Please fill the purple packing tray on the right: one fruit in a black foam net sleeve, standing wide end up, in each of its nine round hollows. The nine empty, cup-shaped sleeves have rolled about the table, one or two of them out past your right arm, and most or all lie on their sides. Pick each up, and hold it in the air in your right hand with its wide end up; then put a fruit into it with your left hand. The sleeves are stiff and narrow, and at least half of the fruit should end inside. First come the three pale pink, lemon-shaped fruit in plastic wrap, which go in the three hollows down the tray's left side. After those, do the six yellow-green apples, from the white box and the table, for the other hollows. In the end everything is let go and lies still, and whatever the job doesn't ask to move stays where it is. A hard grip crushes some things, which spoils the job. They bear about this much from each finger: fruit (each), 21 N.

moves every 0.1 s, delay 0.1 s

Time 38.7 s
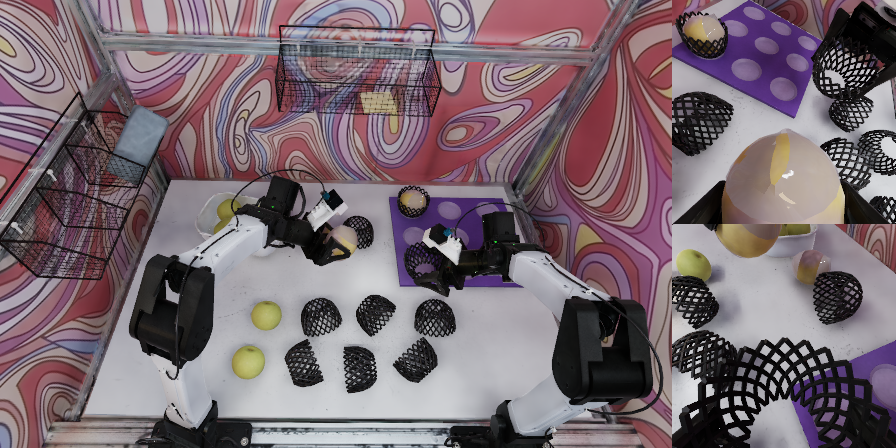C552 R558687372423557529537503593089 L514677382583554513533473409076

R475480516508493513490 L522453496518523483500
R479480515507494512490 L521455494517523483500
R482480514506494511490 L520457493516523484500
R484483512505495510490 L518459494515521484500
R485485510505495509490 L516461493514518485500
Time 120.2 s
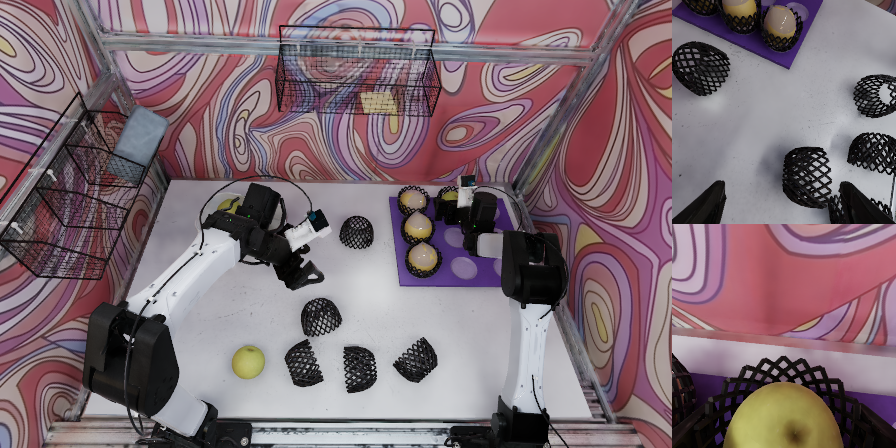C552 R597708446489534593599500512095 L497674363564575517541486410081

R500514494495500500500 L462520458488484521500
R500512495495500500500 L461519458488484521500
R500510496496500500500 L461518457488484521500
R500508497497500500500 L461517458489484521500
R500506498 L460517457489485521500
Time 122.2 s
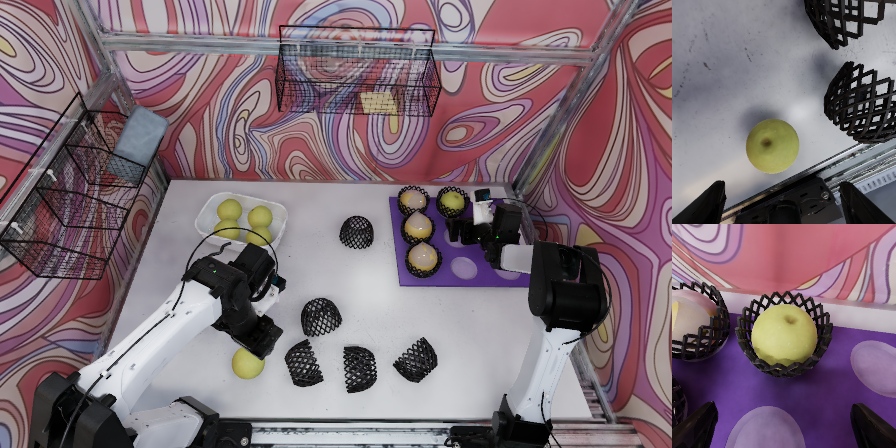C552 R601705423483549585598502518095 L467689328507600502584495446081

R504483464489485497500 L486507487498499507500
R500480460487484497500 L486508487498499507500
R492477456485483496500 L487509488499499507500
R484472456484483495500 L488510489499500506500
R480470458484485494500 L489507491500500505500
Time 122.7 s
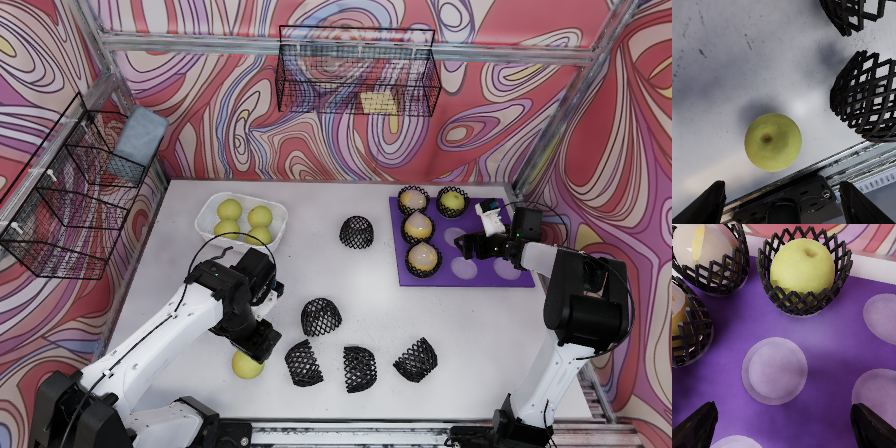C552 R603706407473569567594505533095 L466692326504600500585496447081

R479472457483487494500 L489504493501500505500
R477475456482488493500 L490502494501500504500
R478478454481489493500 L490502494501500504500
R481478454480490492500 L490503494500500505500
R483477454480491492500 L490503493500500505500
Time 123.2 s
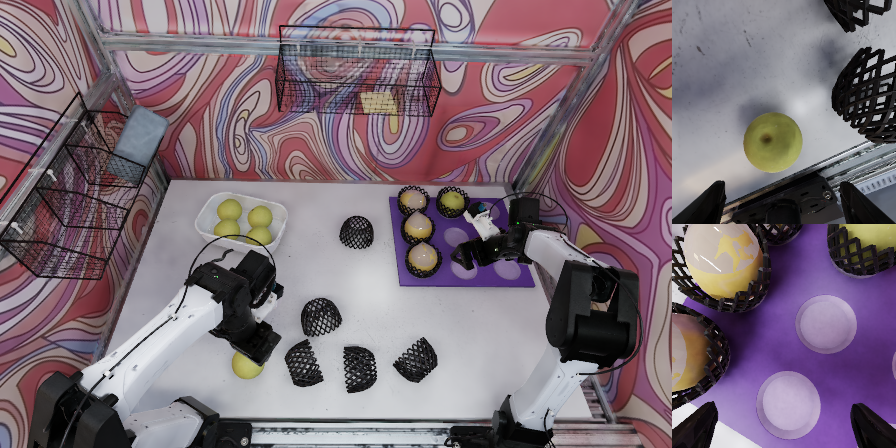C552 R595702392469584544589509545095 L466693326504600500585497447081

R483477454480492492500 L491502494500500504500
R482477453481492492500 L494501495
R483477453481492492500 L496500497
R483476454481492493500 L498500497
R484475458483492493500 L499500498
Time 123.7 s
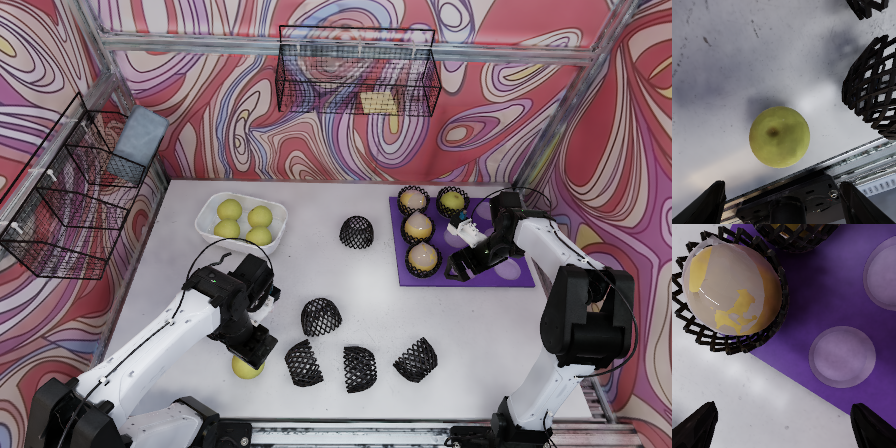C552 R587699377474595517585514551095 L463693324500600501585500448081

R484477461484492493500
R483481461485493494500
R483484460486495495500
R484486457487496496500
R484486456488497497500
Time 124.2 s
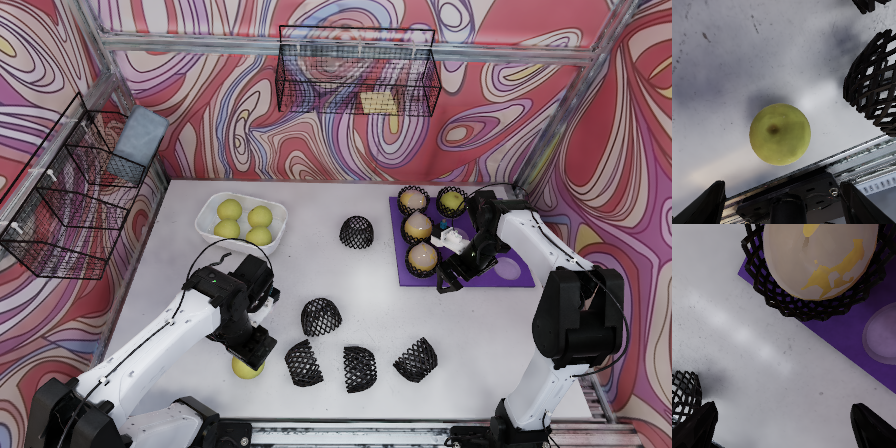C552 R579696366481598497580517557095 L463693324500600500585500448081

R484486453489498497500
R483485450489498498500
R483485450490498498500
R483485451490499498500
R484486452490499498500
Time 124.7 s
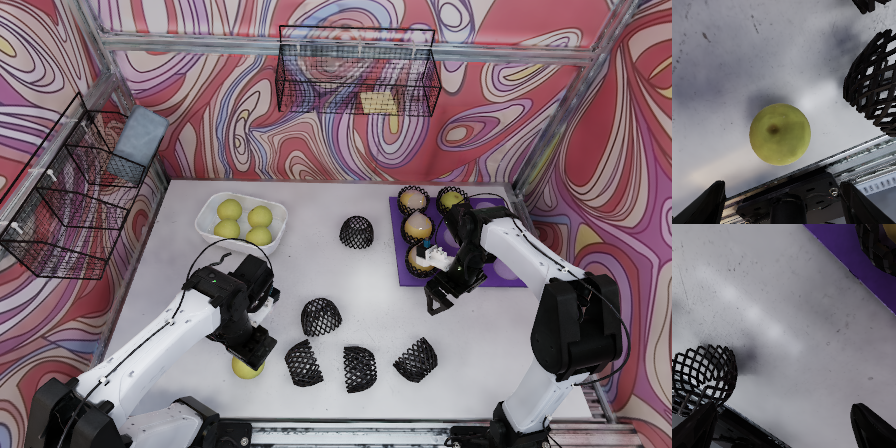C552 R571695351486597483577522560095 L463693324500600500585500448081

R483487452489499498500
R485487454489499498500
R486487457490500499500
R489487461491501500500
R491486466492501501500
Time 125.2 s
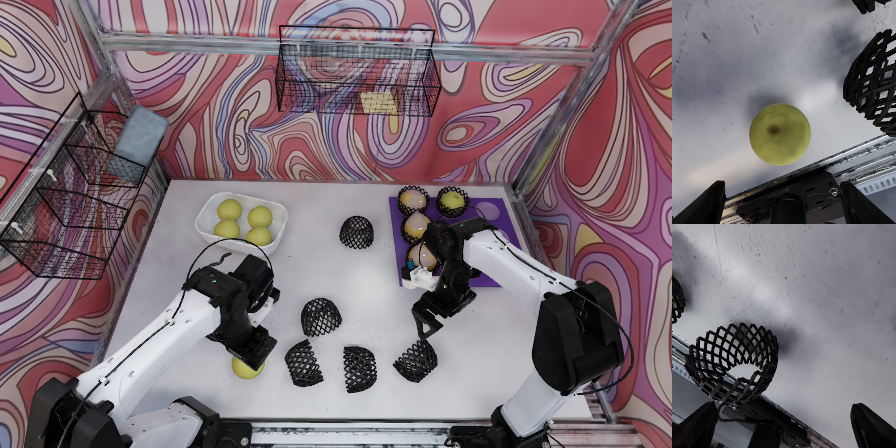C552 R565695339491596472575525561095 L463693324500600500585500447081

R493486471493501501500
R494486474494501501500
R495487476494501501500
R497487477494501501500
R498487479495502501500
